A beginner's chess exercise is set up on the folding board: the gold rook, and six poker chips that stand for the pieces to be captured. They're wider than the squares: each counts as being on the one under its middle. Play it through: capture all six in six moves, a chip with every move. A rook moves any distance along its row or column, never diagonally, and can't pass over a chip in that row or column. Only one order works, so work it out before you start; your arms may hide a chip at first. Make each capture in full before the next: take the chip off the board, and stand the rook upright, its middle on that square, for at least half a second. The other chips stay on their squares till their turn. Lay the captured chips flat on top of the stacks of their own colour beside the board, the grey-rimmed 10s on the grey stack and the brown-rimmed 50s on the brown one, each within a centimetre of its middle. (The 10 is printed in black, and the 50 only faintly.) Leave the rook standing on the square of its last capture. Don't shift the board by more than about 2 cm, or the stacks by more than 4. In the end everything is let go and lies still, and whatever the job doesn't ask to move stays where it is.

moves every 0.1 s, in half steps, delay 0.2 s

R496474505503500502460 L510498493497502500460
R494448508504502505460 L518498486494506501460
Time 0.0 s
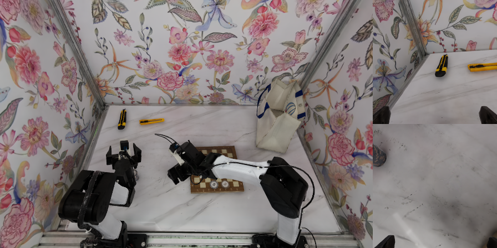C551 R488704353450580534572516568096 L427688375468509594593523529096

R515430506503504502472 L538492468484512501472
R536410504503506500493 L554490453476518502492
R535420503504504501500 L543500462478514503500
R550426502504506498500 L536526462466514505500
R562438501502506494500 L531550461457514508500
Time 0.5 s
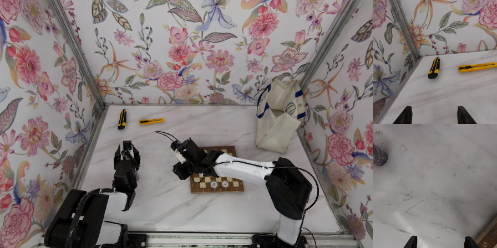C551 R491697353452581534573516566050 L435679370478509597595523519049

R577444497499508487500 L539532457458516506500
R588448495499510484500 L545512459465520504500
R593454492497510483500 L546514462461520506500
R593460489497508483500 L543518462461520506500
R597466487496508482500 L543516462461522506500
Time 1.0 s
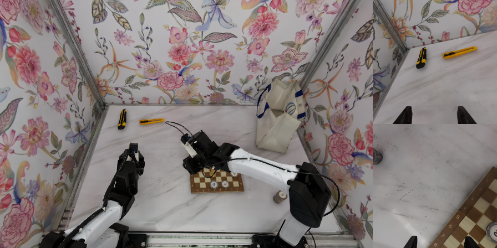C551 R504688353458583536577512562050 L442683363487527595596529505049

R599470483495508479500 L541512461462522504500
R597476482494508478500 L541508461465522504500
R600478482493508480500 L542504459465524504500
R601478480494508481500 L544502458463524503500
R595478483495506484500 L540500460466522502500
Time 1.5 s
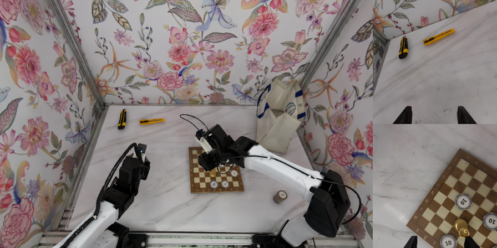C551 R520682352468588535582507557050 L450683357499546589594532485049

R590480479495504484500 L546496454463526503500
R587484480495502484500 L552498449459528505500
R570490479495500486500 L559498444455532504500
R554492480497498490500 L558496441455532504500
R533496482498496493500 L557500435452532504500
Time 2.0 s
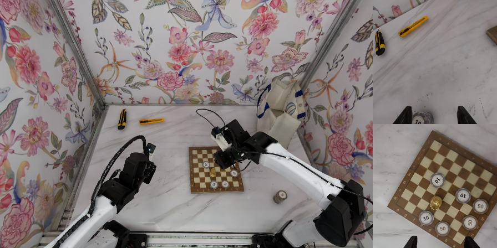C551 R536678351477591534585502552050 L460681351512564576588528462049

R521498485 L559498434452534504500
R511496488 L561498431452534504500
R510496490 L561496428452534504500
R509496492 L563496425454532506500
R508496493 L558494428458528504500
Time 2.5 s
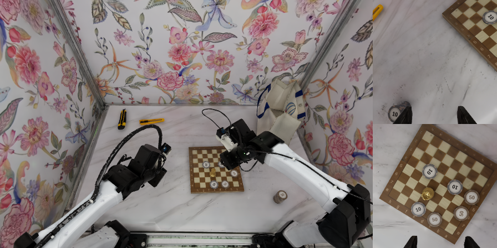C551 R539678350479592533585501553050 L473680341524582552576518437049

R505496496 L546496437465522504500
L535496446470514503500
L529494454476510502500
L524492461482508501500
L519490467484506501500
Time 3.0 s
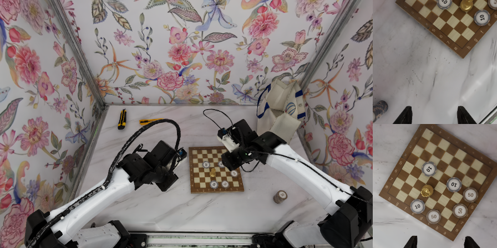C551 R540678349479592533584500554050 L484679332527591530565506424049

L516490472487506501500
L514490478490504500500
L513490479493502500500
L513490479494502498500
L514490481
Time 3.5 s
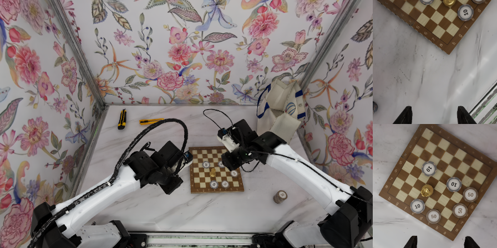C551 R540678349479592533584500554050 L487679328528593524562502421049

L510490483
L507490488
L503490492
L501490496
L502490494
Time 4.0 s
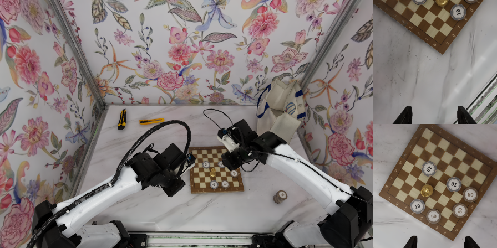C551 R540678349479592533584500554050 L489679326528593523561501421049

L502490494
L501492496
L499498494
L498500496
hold
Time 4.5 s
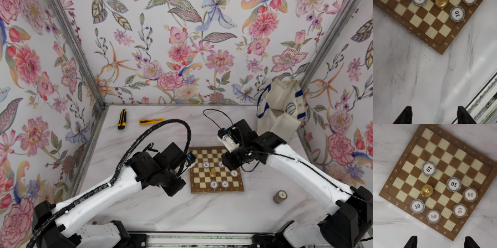C551 R540678349479592533584500554050 L489678326529593522562500421049

hold
hold
hold
R504504495500502500487
R512508491500504500487
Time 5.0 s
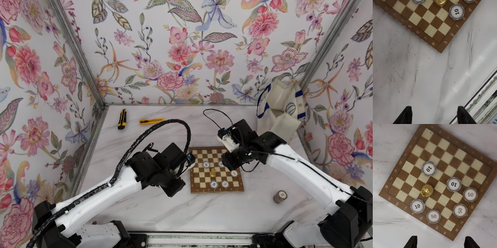C551 R540678349479592533584500554050 L489678325528593522562500421049

R531518475497508500493 L512504504
R544524463497510500500 L521510508500498500500
R555530456496516499500 L543522516
R559532454496518499500 L560528527502496501500
R551530461496518499500 L565524530
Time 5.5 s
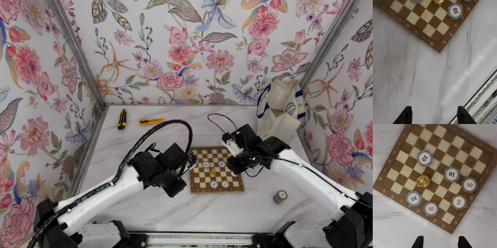C551 R546681345481593531586500551038 L491679325527594520561499421049

R549534464496520499500 L571526535506494499500
R548536466497520498500 L573526539507492498500
R550542465495520496500 L578532542506490499500
R537528477497516498500 L557524534507492498500
R535524479497516498500 L555526533508492499500
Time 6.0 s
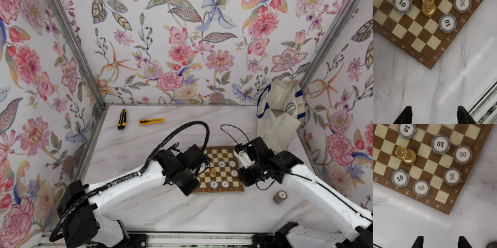C551 R558689335486595529591501540038 L505687329525595517562498421049

R538526476497514498500 L557530534507492500500
R549534464495516496500 L572540541506492502500
R536524472497512498500 L552534534504492501500
R529518477497510498500 L549534531506492499500
R527516477497508498500 L552534531507492500500
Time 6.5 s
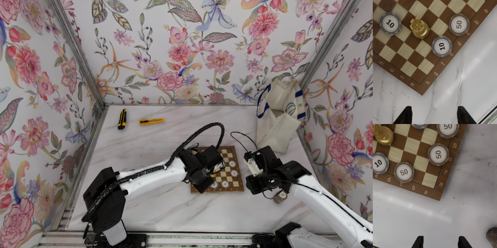C551 R565695329489595528595501532038 L517695333523596517564499423049

R531520475495508496500 L561540535507494500500
R525518476495506496500 L550538530506494502500
R519514481 L533536526506494502500
R512512484 L525528523507494500500
R511510486 L523526522507496500500
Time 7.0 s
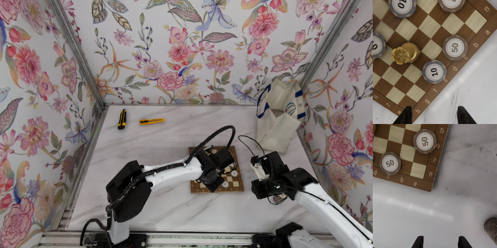C551 R570697326491595529596501527038 L526702336521596517565499424049

R509510487 L520526520504496501500
R509510487 L517522520504496501500
R507510488 L514520518504496501500
R505508489 L510520517506496502500
R503506490 L507522515506496502500
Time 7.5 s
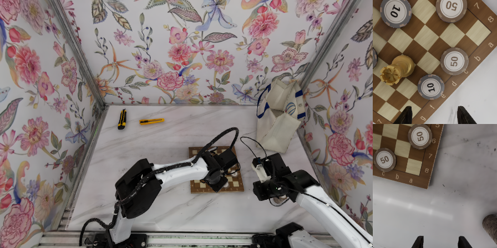C551 R571697325491595529597501526038 L530706338521596518566499425049

R503506490 L505524514506498502500
R502506491 L505520514
R502506491 L501518513
R502506491 L497514510
R502504494 L496512509
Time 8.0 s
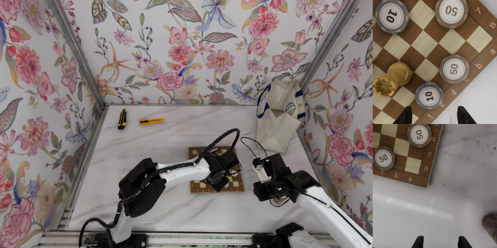C551 R571698325492596528596501526038 L532708339522596518567499425049

L496512509
L496512509
L494512508
L494510505
L494506501
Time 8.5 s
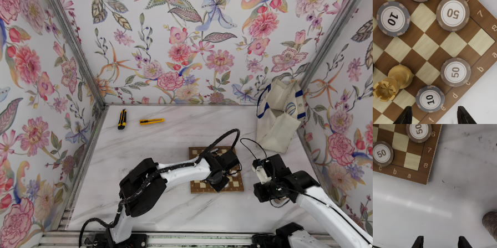C551 R572698324492596527596500527038 L532709340521596520567500426049

L496506499
L494506498
L496506499
L497504498
hold
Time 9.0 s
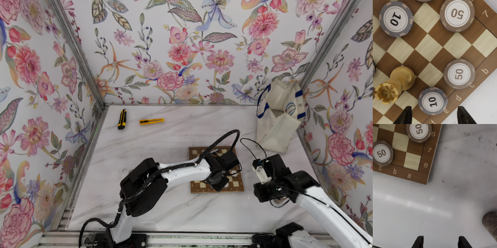C551 R572698324492596527596500527038 L531710340521596521567502426049

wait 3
L499510502
L499518502
L499522502
L499520502
L500518503
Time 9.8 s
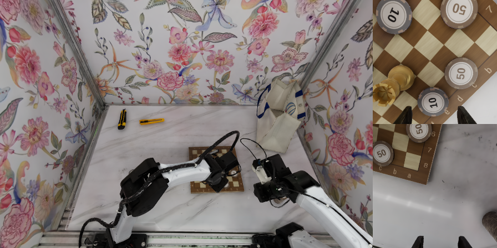C551 R572698324492596527596500527038 L531712340520596520567502426049

L502516504
L503514502
L503512502
L503510502
L503506502
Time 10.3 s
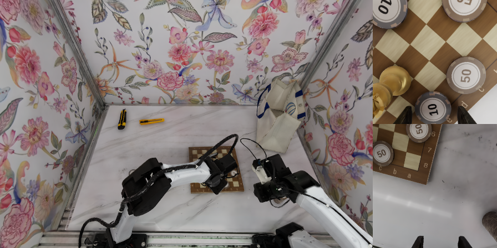C551 R572698324492596527596500527038 L530715340520596520567502426049

L503504502
hold
hold
hold
L500502500498500499494
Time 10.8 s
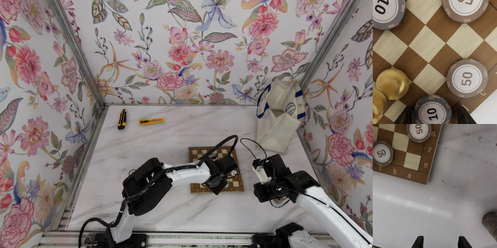C551 R572698324492596527596500527038 L531716340520596521567502426049

L498504499499500502494
L498504499499500502481
L500504497499500502484
L498502499499500502490
L498502499499500502490
L498502499499500502490
